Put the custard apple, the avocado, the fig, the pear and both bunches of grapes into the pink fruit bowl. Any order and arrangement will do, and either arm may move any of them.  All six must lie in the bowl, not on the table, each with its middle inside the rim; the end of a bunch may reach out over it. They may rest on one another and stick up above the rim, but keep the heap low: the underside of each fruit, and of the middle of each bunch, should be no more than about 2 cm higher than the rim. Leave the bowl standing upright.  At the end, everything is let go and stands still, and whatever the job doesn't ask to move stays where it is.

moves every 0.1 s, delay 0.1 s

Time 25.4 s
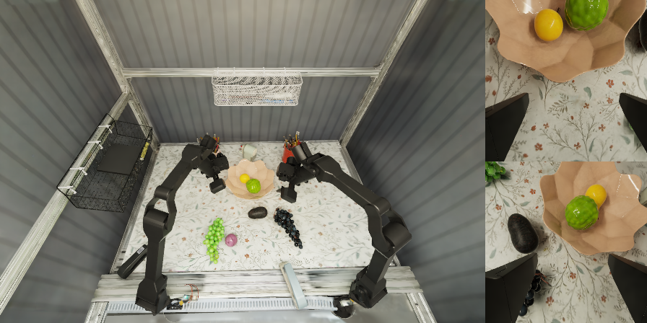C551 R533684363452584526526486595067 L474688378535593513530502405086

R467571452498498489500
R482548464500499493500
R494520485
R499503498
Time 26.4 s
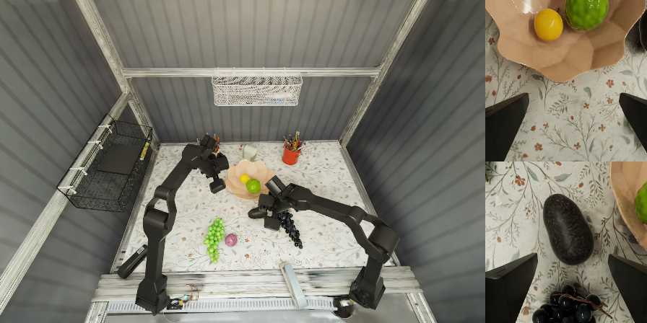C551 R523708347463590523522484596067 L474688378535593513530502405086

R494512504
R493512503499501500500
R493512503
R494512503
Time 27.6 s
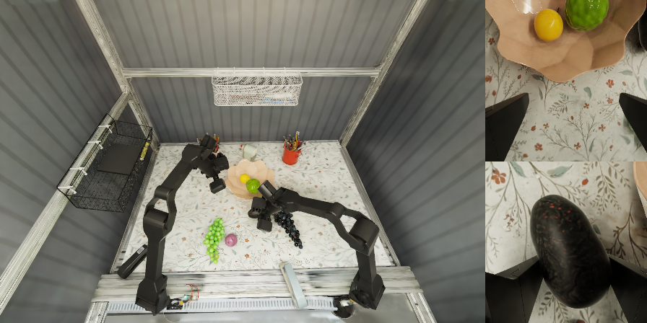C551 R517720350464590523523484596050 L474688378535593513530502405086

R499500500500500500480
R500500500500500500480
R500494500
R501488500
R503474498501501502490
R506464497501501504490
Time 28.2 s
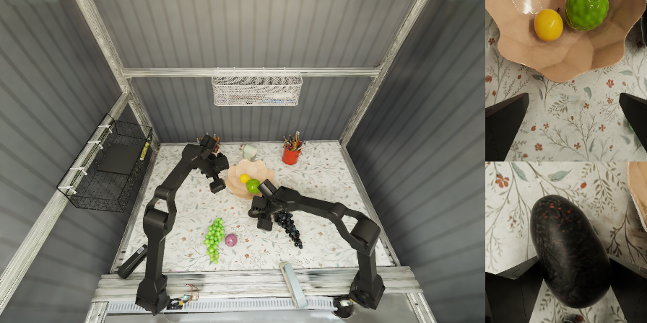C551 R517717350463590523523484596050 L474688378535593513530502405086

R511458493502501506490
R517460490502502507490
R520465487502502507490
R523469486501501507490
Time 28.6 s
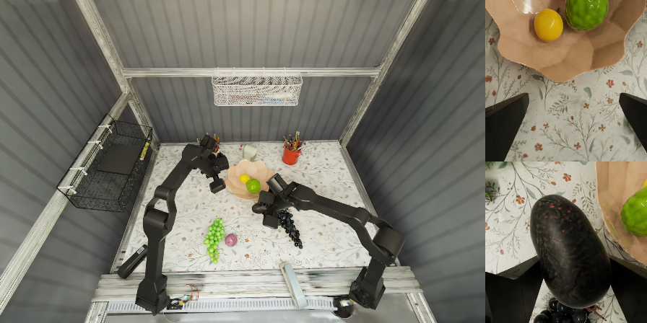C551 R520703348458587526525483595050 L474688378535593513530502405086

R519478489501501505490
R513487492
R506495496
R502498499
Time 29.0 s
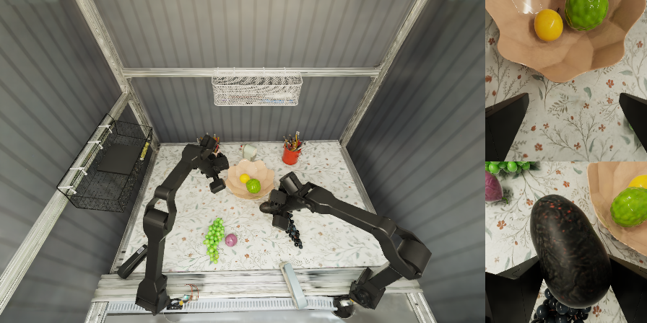C551 R528693343452583528529484594050 L474688378535593513530502405086

hold
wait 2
L502501496
L509505485498503501500
L516509470496507503500
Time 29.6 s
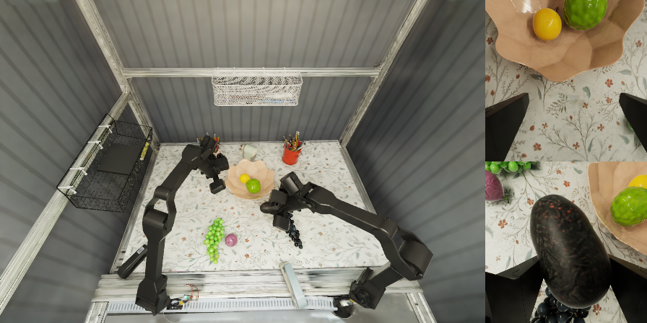C551 R528692343452583528529484594050 L475689377535593512530502405086

L521513455494510505500
L521516443493511506500
L519519434492512506500
L514521430492513507500
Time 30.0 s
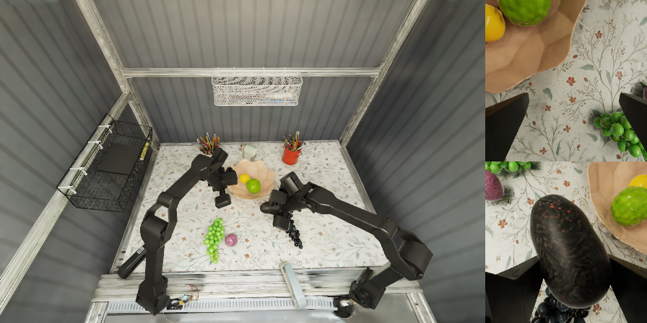C551 R528692343452583528529484594050 L483694357529596500517495402086

L508521430492513508500
L502519435493512508500
L497516444495511506500
L495513457496508505500
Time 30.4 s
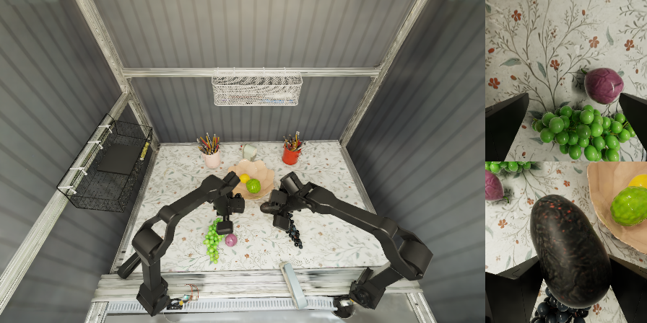C551 R528692343452583528529484594050 L485701330518597486500485401086

L496508474498505503500
L498503490
hold
hold
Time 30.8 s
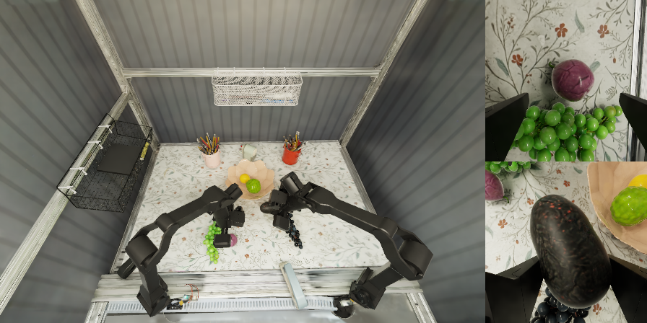C551 R528692343452583528529484594050 L484704321513598482495483402086

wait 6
R498500502
R492498509500500502490
R484496517
R477495525501501503490
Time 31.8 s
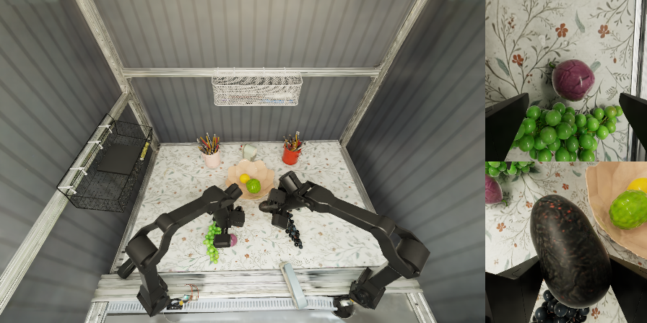C551 R526692346451583528529485595050 L484704321513598482495483402086

R471494533502501504490
R468497537501501504490
R466499540501501504490
R465503540501501504490
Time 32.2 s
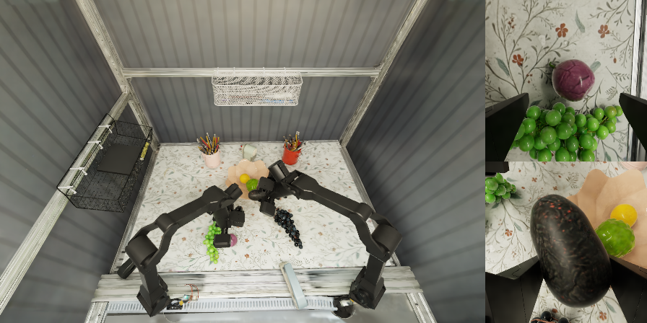C551 R514691359447579531531484594050 L484704321513598482495483402086

R467505540501501505490
R470508538501501505490
R473510534501501504490
R477512528501501504490
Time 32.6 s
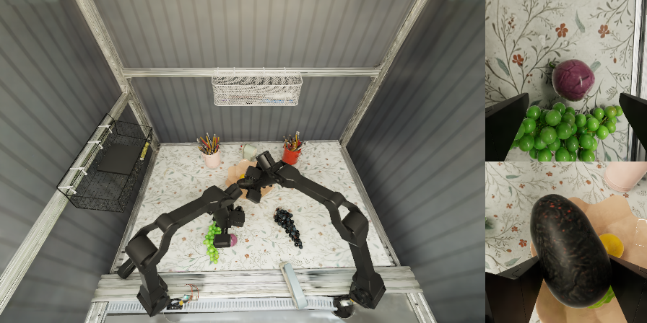C551 R502694375443575533533485593050 L484704321513598482495483402086

R482512522501501503490
R488511517
R492505511500500502490
R497502504
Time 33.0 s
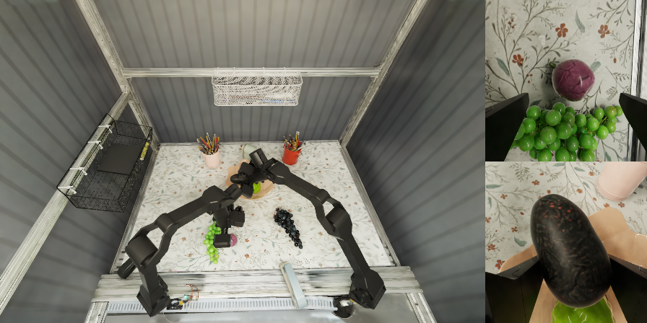C551 R495698383441573534534485593050 L484704321513598482495483402086

hold
hold
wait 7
R498504501 L502505499
R497508501501500499490 L503511498
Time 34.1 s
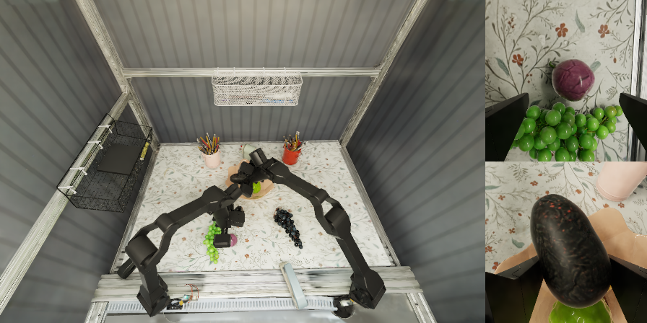C551 R495699384440573534534485593050 L484704321513598482495483402086

R496510502 L503514497
R495511502 L502514497
R496511503 L503514497
R497510503 L502514497
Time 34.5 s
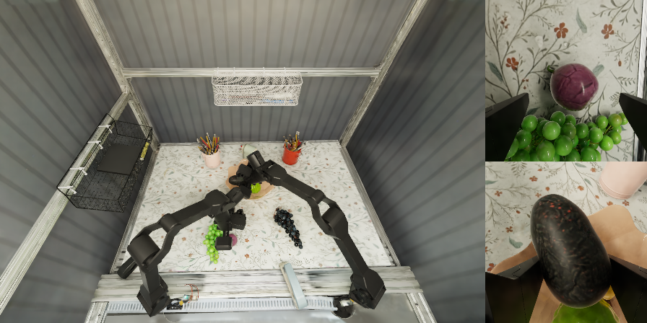C551 R493703384441573534534484593050 L485709320513598483494483402086

R497511503 L502514497500500501490
R497511503 L503515497499500501490
R496510503 L503514497499500500490
R496510502 L502514497500500500494
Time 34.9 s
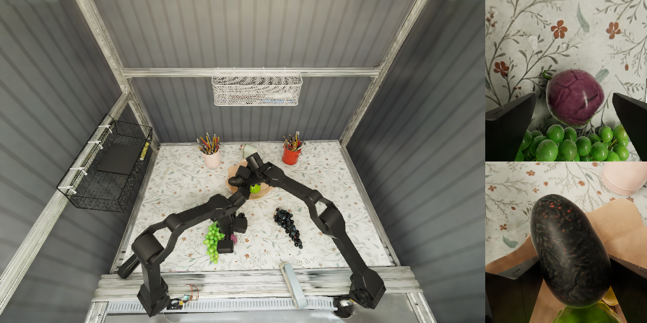C551 R492708385441573534534484593050 L486715319513598482494483402072

R497506502500500500522 L501509498500500500460
R499502501500500500522 L500504500500500500464
R500500501500501500519 L500500500500500500472
L500500500500500500478
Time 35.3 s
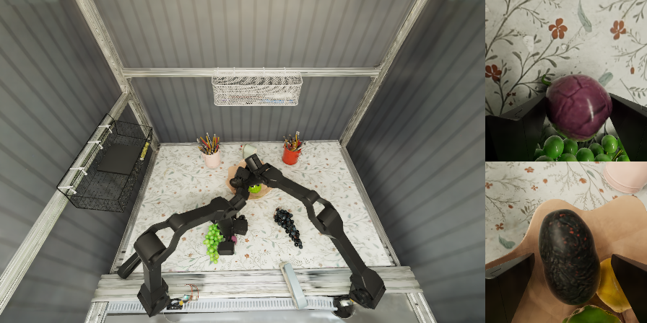C551 R491710386441573534534484593072 L486717318513598482494483402050

L500500500500500500478
L500500500500500500478
hold
hold
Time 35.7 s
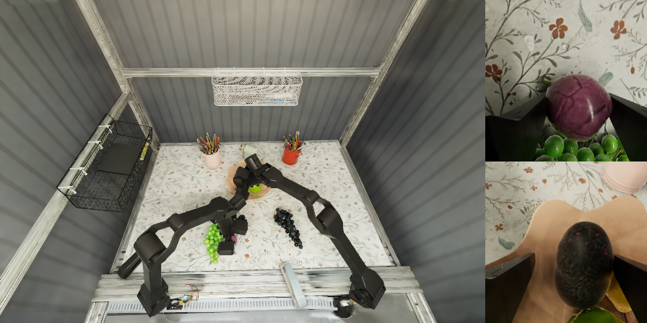C551 R491710386441573535535484592071 L486717319513598482494483402049

R506493498 L499494501
R510489495 L498489501
R524478491498504499500 L493476507501497498490
R534467489496509499500 L487466513502494497490
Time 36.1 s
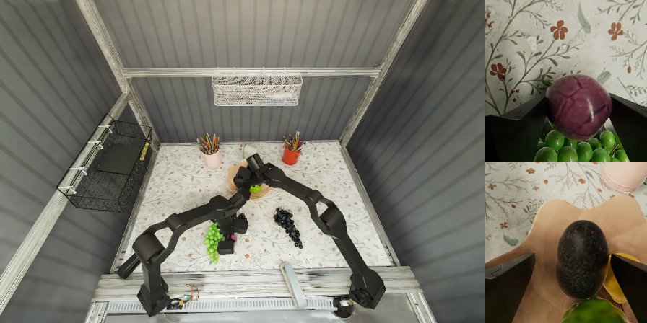C551 R494707384442573534535485592071 L486714319513598482495483402049

R542463489494513498507 L479461521503489495490
R543464490493516497507 L474460526505485493490
R543466493493516497512 L471462530505483492490
R541467494493515497508 L470465530505484492490
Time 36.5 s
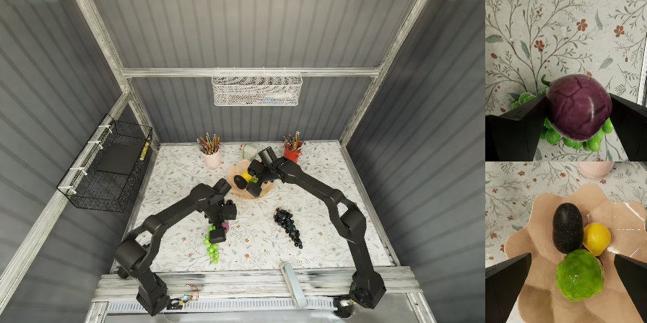C551 R509692380451578539551490585080 L477699328523597490510487401049

R531477496495511497505 L478475522503489494490
R520486498497507498500 L484484515502493497490
R507494499 L494493506
R502498500 L498498502
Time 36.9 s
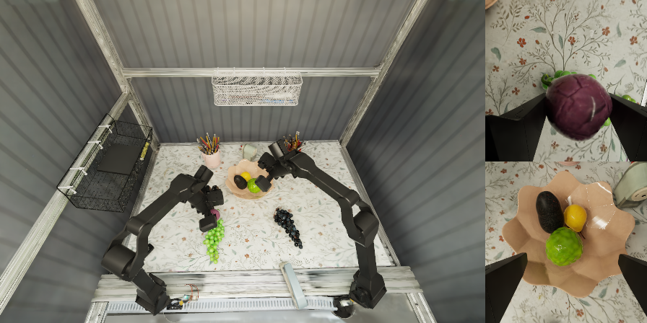C551 R520683379459582540562493578086 L469690336530595497524490403049

hold
hold
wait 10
R501500498
R502503493499502500500
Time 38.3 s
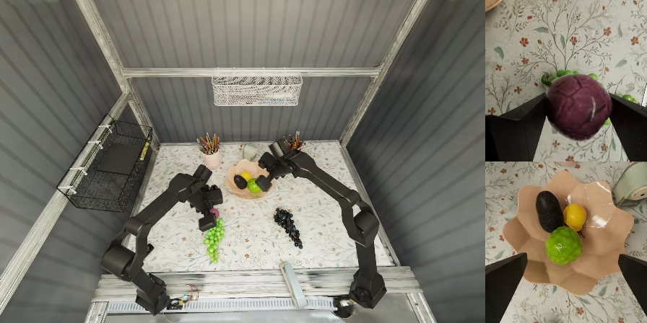C551 R520683379459582540562493578086 L469690336531595498524490403049

R506507486497504500500
R508510477495506499500
R512513471494508498500
R515515465494510498500
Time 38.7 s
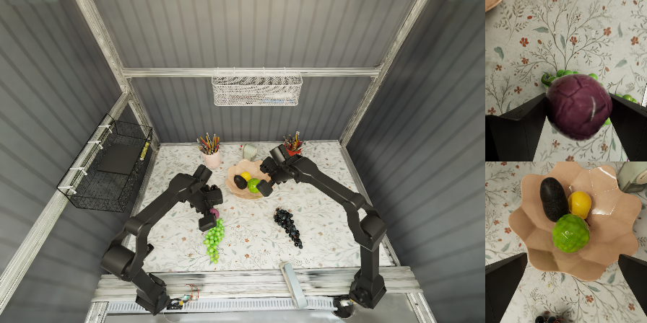C551 R522685374461583539566495575086 L469690336531595498524490403049

R519519461494511498500
R523522459494512498500
R526524457495512498500
R528525457496512498500
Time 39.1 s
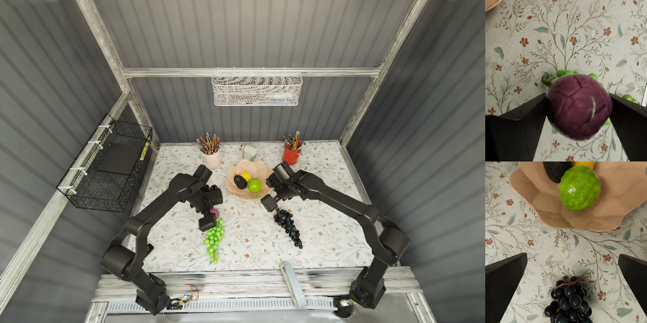C551 R529691358470588537576498565086 L469690336531595498524490403049

R529526458496512497500
R529524462496511498500
R528522467497509498500
R524520473498508498500
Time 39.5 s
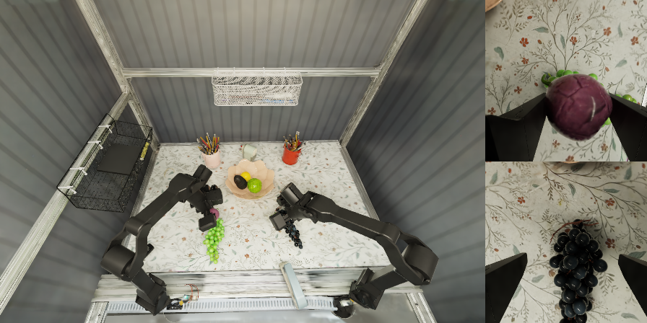C551 R542701340481591537587498550086 L469690336531595498524490403049

R518515480499506499500
R511508489500504499500
R504503495
hold
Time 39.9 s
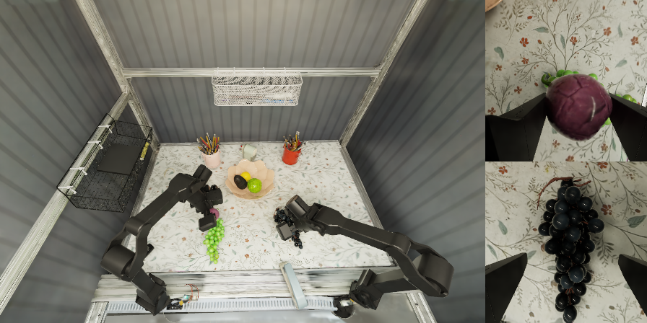C551 R548706333485592537590497544086 L469690336531595498524490403049

hold
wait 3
L501500502
L504500507500496501490
L508501516501491502490
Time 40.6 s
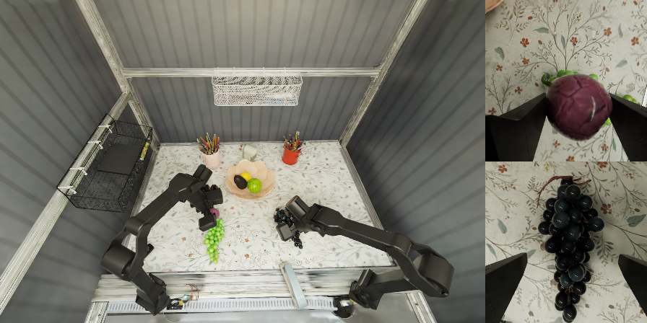C551 R549706332485592537590496544086 L469690337530595498525490404049

L513502523502487503490
L517503529502484504490
L521503533502481504490
L523504536503479503490
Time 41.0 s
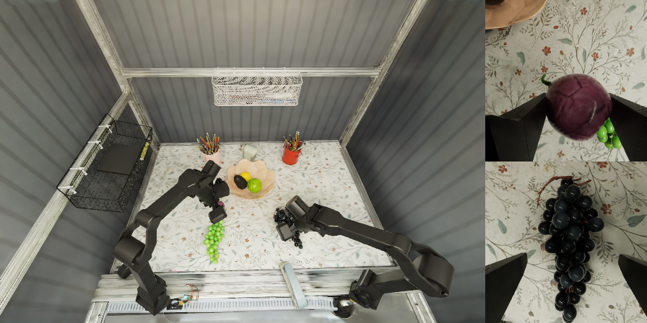C551 R549706332485592537590496544086 L475691346525597506543494410049

L527505537505477501490
L529505536506476500490
L530506534505476499490
L530505532506477498490
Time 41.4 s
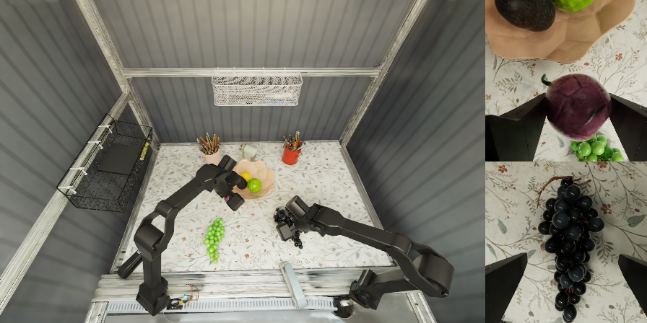C551 R549706332485592537590496544086 L484693359520596518566501425049

L529505527506479497490
L526505523505481496490
L521504519504484496490
L516503514504488497490
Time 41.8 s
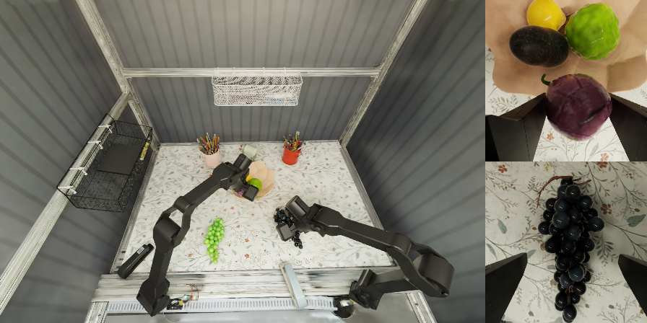C551 R549706332485592537590496544086 L497696371515594532586503450049

L509503508502493498490
L505500503
hold
hold
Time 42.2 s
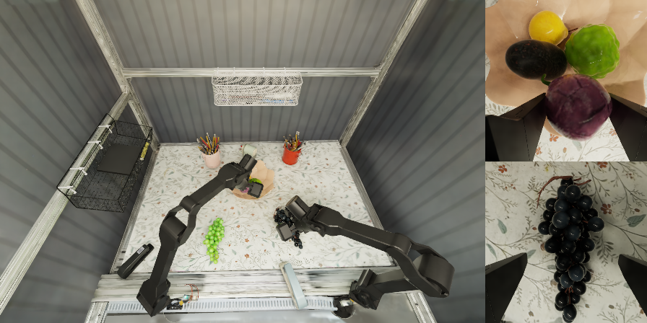C551 R549706332485592537590496544086 L501697374514592536590503458049

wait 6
R499505501 L500504501
R498510503500499501500 L500508502
R498513503499498501500 L501510501
R497513503 L501510501
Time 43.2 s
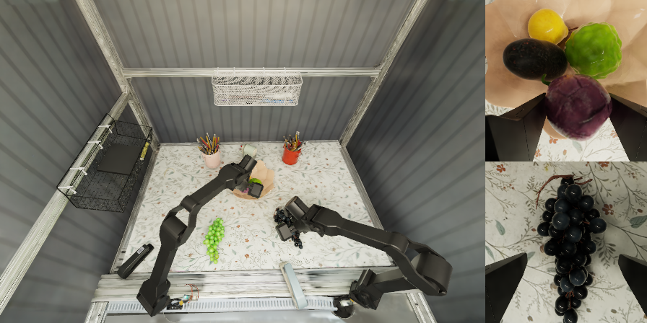C551 R548709333485591538590497544086 L501699374514592536591503458049

R497514503500498500500 L501508502
R497513504 L501510502
R497513505500498500500 L501511502
R497512504 L501511501
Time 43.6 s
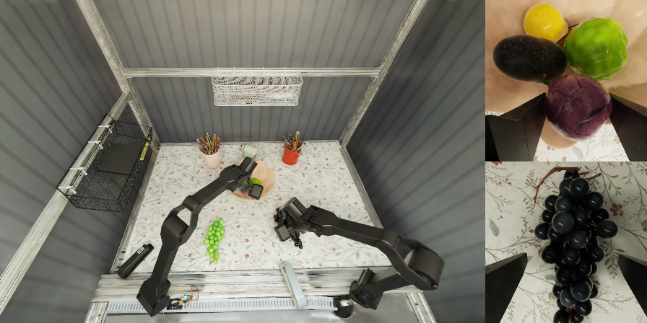C551 R547713334483591537589498546086 L501702375514592536591503458049

R497513504 L501509502
R498513505 L501509502
R497512505 L500510502
R497512504 L501510502
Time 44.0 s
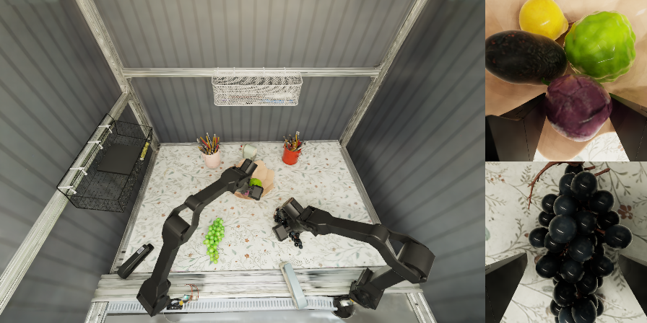C551 R546719336483592536588498547086 L501706376514592536591503458049

R498508502500499500460 L500506501500500501522
R500503501500499500460 L500501500500500500522
R500500500500499500460 L500499500501500500519
R500500499500500500465
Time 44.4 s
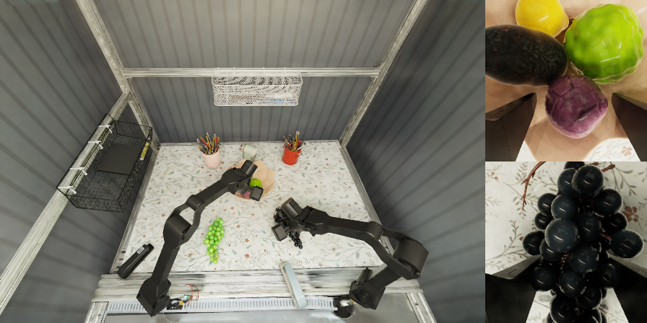C551 R545721337483591537588497548053 L501708376514592536591503458071

R501501499499500500466
R500500500500500500467
R499500500500500500467
hold
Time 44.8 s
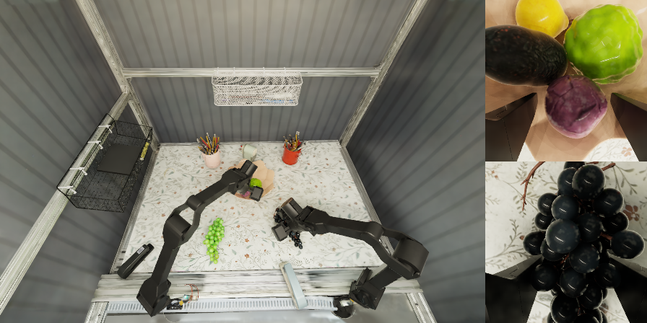C551 R545721337482592536588498548052 L501708376514592536591503458070

R500493500 L498494497
R500485500 L496488493
R499470503500500501490 L489477480500499500500
R498460504500501502490 L483469471
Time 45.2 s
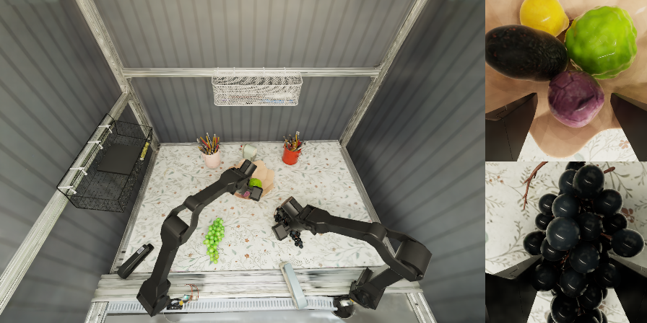C551 R545717337483592536588498548052 L500705374514592537591503458070

R497454508500502505490 L478465464499496500505
R496455510500503507490 L476465462499494500505
R494457514499503509490 L475467460500493500507
R493457517499503509490 L475467460500494500500
